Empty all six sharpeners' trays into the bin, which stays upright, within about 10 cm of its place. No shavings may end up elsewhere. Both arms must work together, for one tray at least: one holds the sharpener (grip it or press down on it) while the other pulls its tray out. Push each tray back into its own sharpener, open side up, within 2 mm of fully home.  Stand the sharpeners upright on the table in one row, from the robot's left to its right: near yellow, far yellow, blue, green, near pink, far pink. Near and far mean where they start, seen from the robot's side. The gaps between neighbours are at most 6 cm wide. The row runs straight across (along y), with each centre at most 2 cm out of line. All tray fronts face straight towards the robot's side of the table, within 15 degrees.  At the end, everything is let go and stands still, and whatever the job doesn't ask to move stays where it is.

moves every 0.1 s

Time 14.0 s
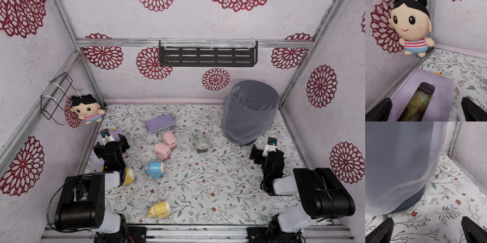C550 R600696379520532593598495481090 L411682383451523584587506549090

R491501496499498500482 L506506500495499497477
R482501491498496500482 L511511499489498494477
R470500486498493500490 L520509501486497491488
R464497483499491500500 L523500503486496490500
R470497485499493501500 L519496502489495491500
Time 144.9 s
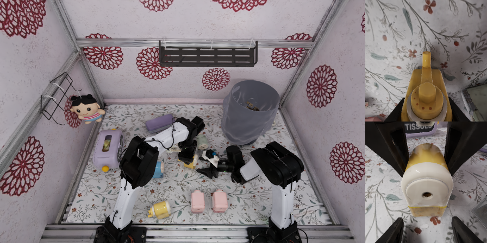C550 R519713364410538522524501597064 L505706369509600497528500596047

L498512500
L498512499
L498512499
L498512499
L498512499
L498512499
L498512499
L498512499
L498512499
L498512499
R497501500500500500491 L498511499
R494501501500500500491 L499511500
R492501502500500500493 L499511500
R492500504 L500511500500500500490
R493500505 L501510501
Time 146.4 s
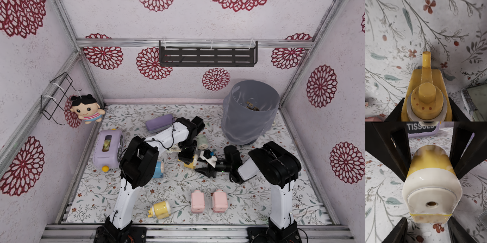C550 R517713364409537520522501597054 L505706369509600497528500596047

R495500504 L501510500
R498500503 L500510500
R500500502 L500510500
R500500503 L500510500
R500499503 L500510500
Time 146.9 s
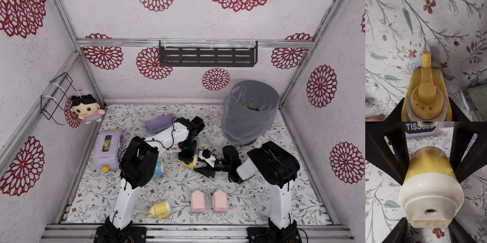C550 R516713364410538521523502597054 L505706369509600497528500596047

R500500502 L500510500
L500510500
L500510500
L500510500
L500510500
L500510500
L500510500
L500510500
L500510500
R501500499500500500495 L500510500
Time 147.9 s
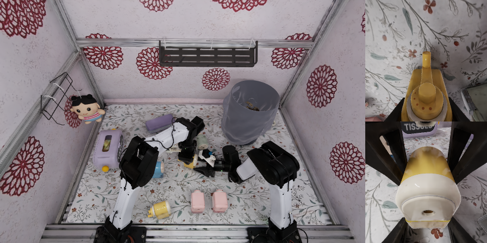C550 R516713365410538522524501597053 L505706369509600497528500596047

R501499499500500500495 L500510500
R501499499500500500492 L500510500
R501500499500500500492 L500510500
R501500499500500500492 L500510500
R501500499500500500495 L500510500
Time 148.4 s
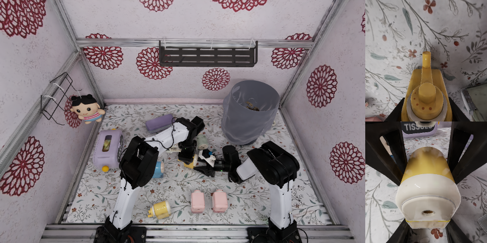C550 R516713365410538522524501597047 L505706369509600497528500596047

R501500499500500500495 L500510500
R501500499500500500506 L500510500
L500510500
L500510500
L500510500
L500510500
L500510500
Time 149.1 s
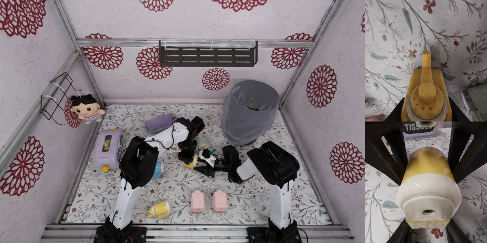C550 R516713365410537522524501597047 L505706369509600497528500596047

L500510500
L500510500
L500510500
L500510500
L500510500
L500510500
L500510500
R507499495 L500510500
R515498490500499500500 L500510500
R522498486 L500510499
R524498485500496501500 L500510500
R525498485500495501500 L500510500
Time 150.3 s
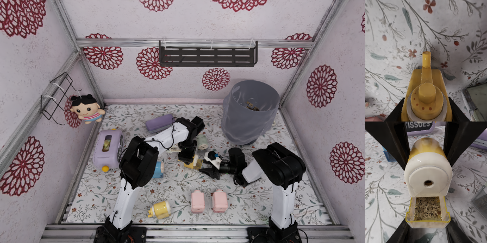C550 R523713362411538524527502596047 L505706369509600497529500596047

R525497485501495501500 L500510500
R525497486501495501500 L500510500
R523497487501495501500 L500510500
R518497491501496501500 L500510500
R515497492501497501500 L500510500
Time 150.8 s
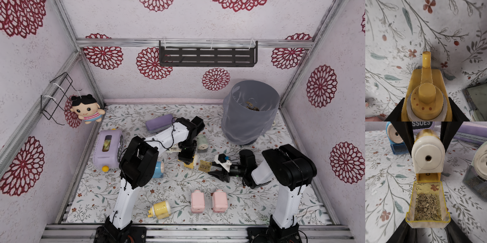C550 R534713359410538523526502597047 L505706369509600497529500596047

R507497496501497501500 L500510500
R503497501 L500510500
R500496501499497500500 L499510500
R500496502 L500510500
R503485500495501501500 L499510500
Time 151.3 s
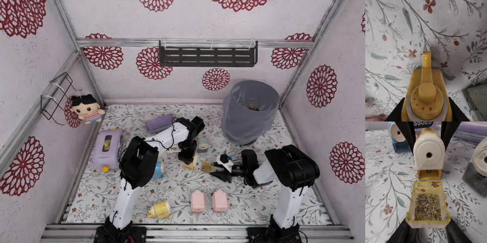C550 R535713358410538522525503597047 L505706369509600497529500596047

R506475499493504503500 L500510500
R509457500491507504500 L500510500
R512448500488509505500 L500510500
R514443503485510506500 L499510500
R515442507483511506500 L500510500
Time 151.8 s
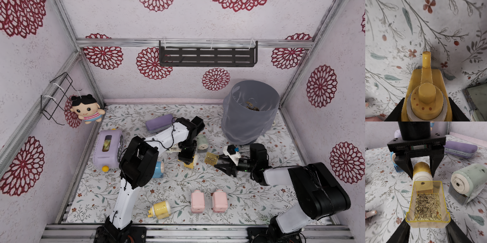C550 R539693360411534530534509593047 L505706369509600497529500596047

R515441513482511506500 L500510500
R515439516482511506500 L499510500
R515439517482512506500 L499510500
R515439517482512507500 L499510500
R516439517483512507500 L500510500
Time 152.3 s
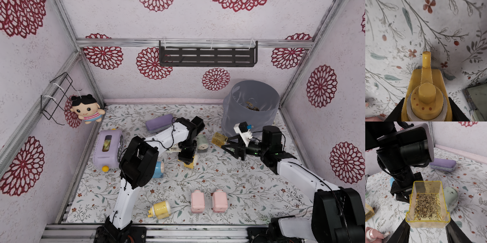C550 R545667368413531538546524585047 L505706369509600497529500596047

R517438518483512507500 L500510500
R518437519484513506500 L500510500
R519437519485513506500 L500510500
R523441523485514507500 L500510500
R527446527484514507500 L499510500
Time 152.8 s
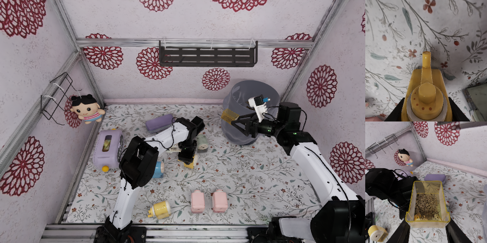C550 R553639377417529548556538574047 L505706369509600497529500596047

R533456534482514507500 L499510500
R536461538482514507500 L500510500
R535473535484513507500 L500510500
R532482530486511506500 L500510500
R529487527488509506500 L499510500
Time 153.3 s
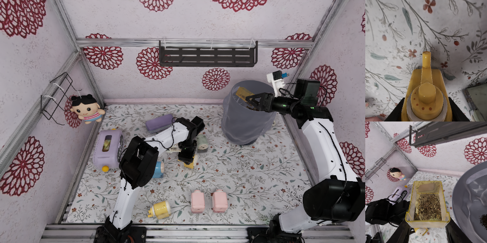C550 R567625393424531557564553556047 L505706369509600497529500596047

R520490519492506504500 L500510500
R520491520493506504500 L500510500
R520492519494505504500 L499510500
R522490522496505503500 L499510500
R521493520496505503500 L500510500
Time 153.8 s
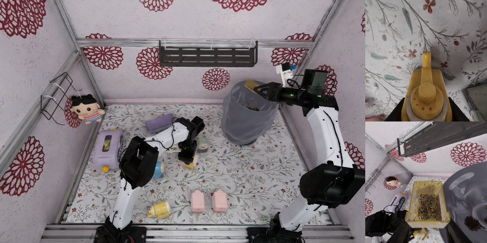C550 R576623402428533561566559546047 L505706369509600497529500596047

R512495511497503502500 L500510500
R508494509498502502500 L499510500
R508493508 L500510500
R510492511 L499510500
R510494510500502501500 L500510500
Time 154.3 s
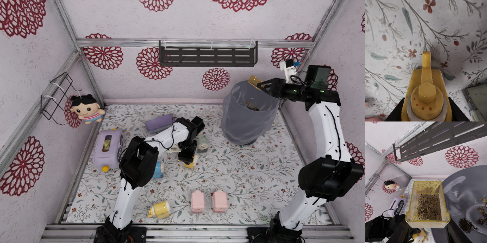C550 R579622406430533563567561542047 L505706369509600497529500596047

R508496508 L500510500
R507495507 L500510500
R507493508501501501500 L500510500
R508493508 L500510500
R505495505486507515500 L500510500
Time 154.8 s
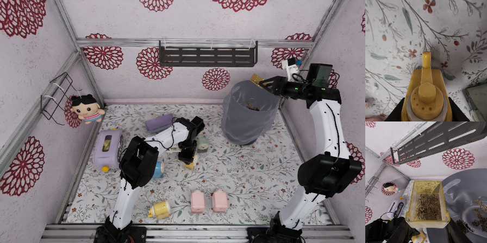C550 R582622408431533564566563539047 L505706369509600497529500596047

R503495504472514529500 L500510500
R502496502460519540500 L499510500
R501496502454521546500 L499510500
R501496502452523549500 L500510500
R501495502450523550500 L500510500
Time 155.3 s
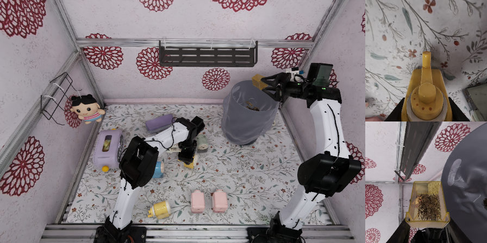C550 R582622408431532565531594487047 L505706369509600497529500596047

R501495502450524551500 L499510500
R502495502450524551500 L499510500
R502495502464517537500 L500510500
R501495502478510523500 L500510500
R501495502490505511500 L500510500
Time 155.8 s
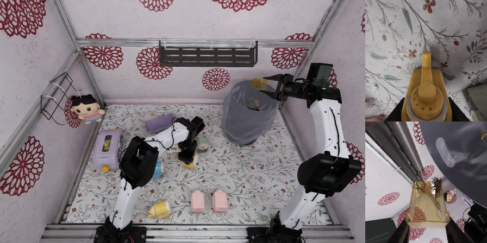C550 R581622408431531566481579442047 L505706369509600497529500596047

R501495502496502506500 L500510500
R502495502499501503500 L499510500
R502495502 L500510500
R501495502 L500510500
R501497501 L499510500
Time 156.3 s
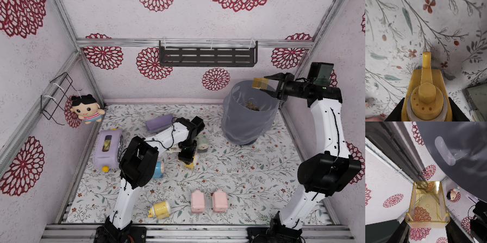C550 R582621408432530566476577440047 L505706369509600497529500596047

L499510500
L500510500
L500510500
L499510500
L499510500
R500499501515493485500 L499510500
R500499501530487471500 L500510500
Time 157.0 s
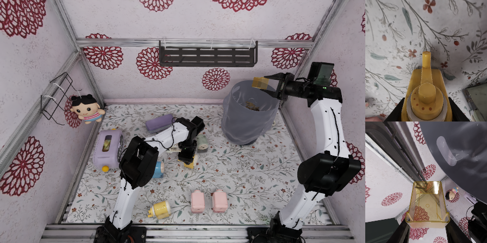C550 R582621408431530566482581445047 L505706369509600497529500596047

R500500500541481459500 L500510500
R500500499547479453500 L499510500
R499500499550477450500 L499510500
R500500499552477449500 L500510500
R500500499552476448500 L499510500
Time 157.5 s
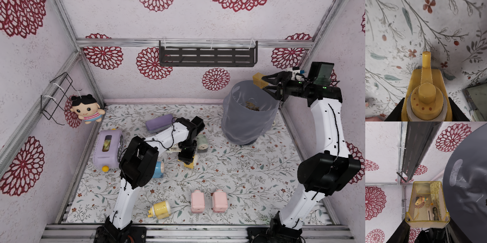C550 R582621409430531565540592499047 L505706369509600497529500596047

R500500499553476448500 L499510500
R488500489542480460500 L500510500
R478501478531485473500 L500510500
R478500477519490484500 L500510500
R472492471516491489500 L499510500
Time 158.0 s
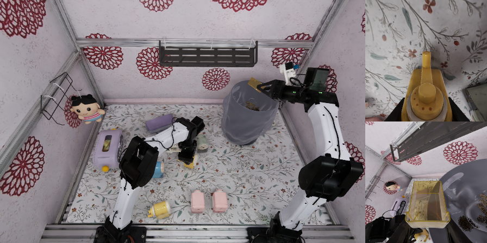C550 R579625405429533562565564541047 L505706369509600497529500596047

R470488469516492491500 L500510500
R467496464513492492500 L500510500
R476496474510495494500 L499510500
R477499476510495494500 L499510500
R477507475510495494500 L500510500
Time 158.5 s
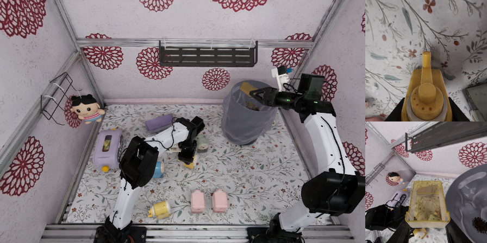C550 R569624395425530559564553555047 L505706369509600497529500596047

R472515469509494493500 L500510500
R478508475509496494500 L499510500
R481508478510496493500 L499510500
R482514478511497493500 L499510500
R478524474510495492500 L500510500
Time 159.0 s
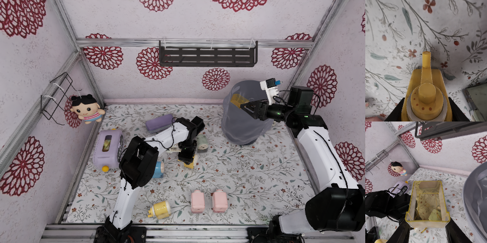C550 R559632385422531554562545564047 L505706369509600497529500596047

R483518480509497493500 L499510500
R487517484510497493500 L499510500
R488522484511497493500 L499510500
R485532480511496492500 L500510500
R488523485509497493500 L499510500
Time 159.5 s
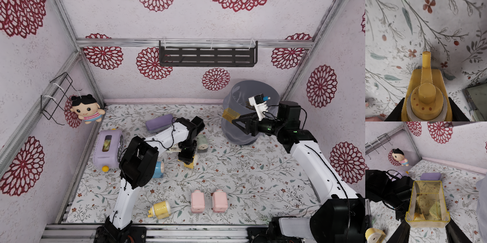C550 R552644377420533550559537572047 L505706369509600497529500596047

R491522488510498493500 L499510500
R492524489511498493500 L500510500
R490535485511497492500 L499510500
R492526489509498494500 L499510500
R493525491510498494500 L499510500
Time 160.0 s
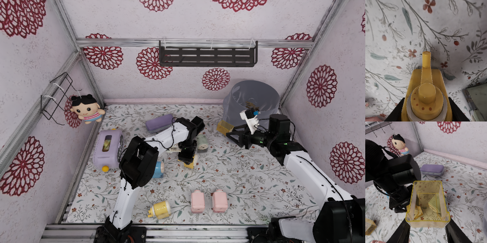C550 R549657373419535548557527577047 L505706369509600497529500596047

R493525491511498494500 L500510500
R491534487512497493500 L500510500
R493525490510498494500 L499510500
R493524491511499494500 L499510500
R493524492512498494500 L500510500
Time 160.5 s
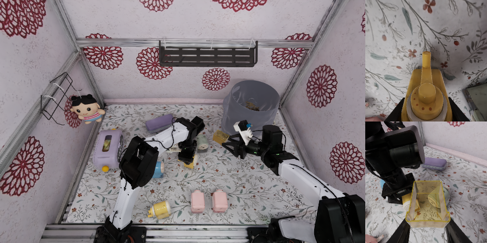C550 R545669368419536546555517582047 L505706369509600497529500596047

R491535488511498493500 L499510500
R494526492509499494500 L500510500
R493527494509499494500 L499510500
R493530495510499494500 L499510500
R491540491510498494500 L499510500
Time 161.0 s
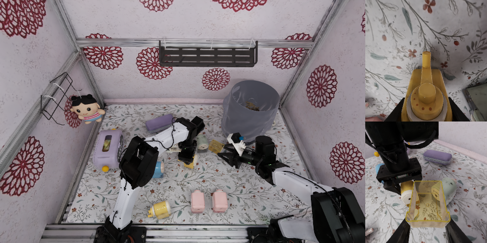C550 R542682364419538545551507586047 L505706369509600497529500596047

R490544491508498494500 L500510500
R490540494509499496500 L500510500
R490535497510500497500 L500510500
R494521500509501498500 L499510500
R494518502508502499500 L499510500
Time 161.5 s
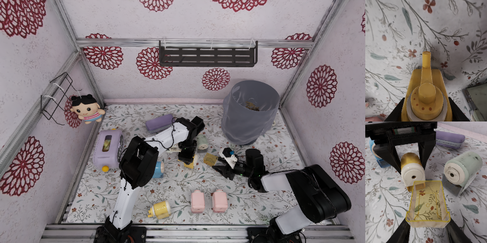C550 R538700360420541543548502588047 L505706369509600497529500596047

R494515504507502500500 L499510500
R494523501503502500500 L500510500
R496522499 L499510500
R496514499502502500500 L499510500
R495509498501502500500 L499510500
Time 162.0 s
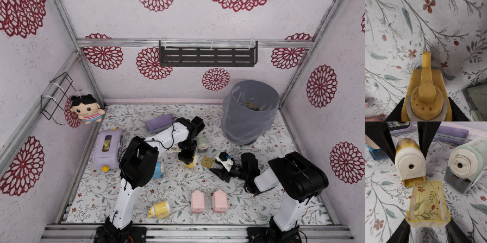C550 R535709361420541543547499588047 L505706369509600497529500596047

R495507497 L500510500
R496509497499502499500 L499510500
R497510497498503499500 L500510500
R498510497497503499500 L499510500
R497509497497502499500 L500510500
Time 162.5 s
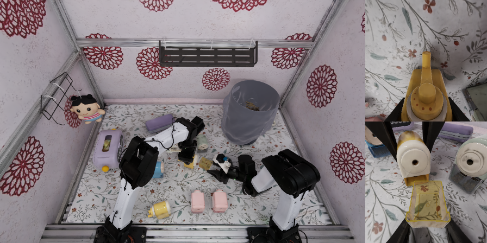C550 R533712360420542543547499589047 L505706369509600497529500596047

R498508497497502499500 L499510500
R499506498498502500500 L499510500
R499503499 L499510500
R500502500 L499510500
R500502499498503499500 L500510500
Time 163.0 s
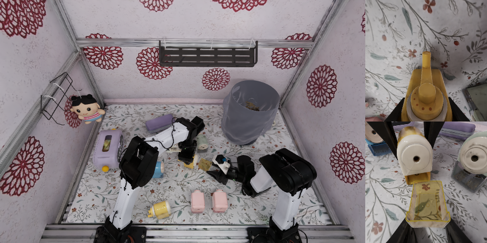C550 R533713360420542542546500589047 L505706369509600497529500596047

R500502499498503499500 L499510500
R501502499498502499500 L499510500
R501502499 L500510500
R502502499 L499510500
R502502499 L499510500
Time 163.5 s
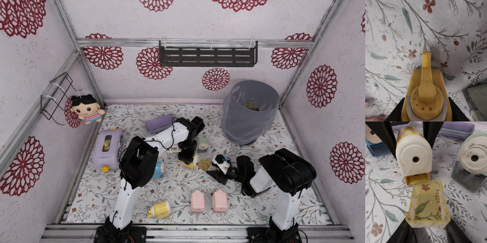C550 R532713360420542543547500588047 L505706369509600497529500596047

R502502498 L499510500
R501502498 L500510500
R501502498 L499510500
R501502498 L500510500
R501502498 L500510500
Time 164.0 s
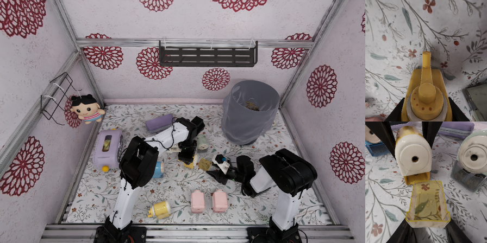C550 R533713360420543543548501588047 L505706369509600497529500596047

R496501500500501501500 L500510500
R492500501 L499510500
R488499502502501502500 L499510500
R487499503502500503500 L499510500
R490499505502500503500 L499510500
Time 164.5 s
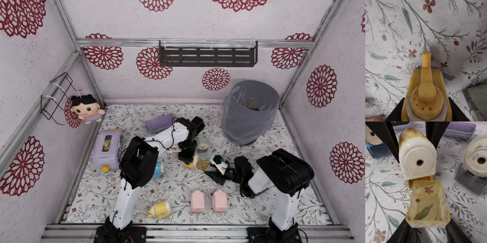C550 R530713359420542544548501588047 L505706369509600497529500596047

R491499505502500503500 L499510500
R490499505502500503500 L500510500
R490500504503500503500 L499510500
R491500504502500503500 L500510500
R492500504502500503500 L500510500
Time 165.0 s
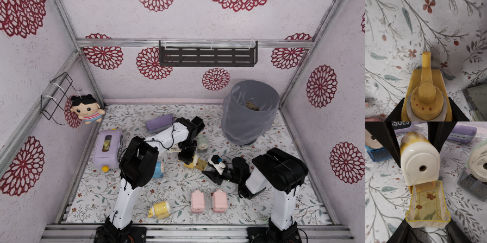C550 R527713360419539544549501587047 L505706369509600497529500596047

R494500504502500503500 L500510500
R495499503502500503500 L499510500
R496500503 L499510500
R497501502 L499510500
R497501502 L499510500
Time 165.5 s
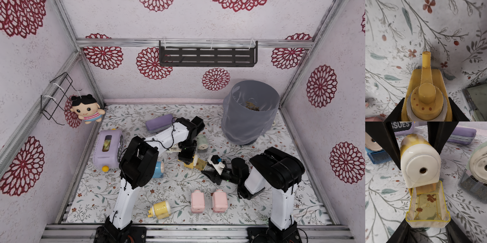C550 R526713360419538545549501587047 L505706369509600497529500596047

R498501502 L500510500
R498501502 L499510500
R498501502 L499510500
R498501502 L499510500
R498500502 L499510500
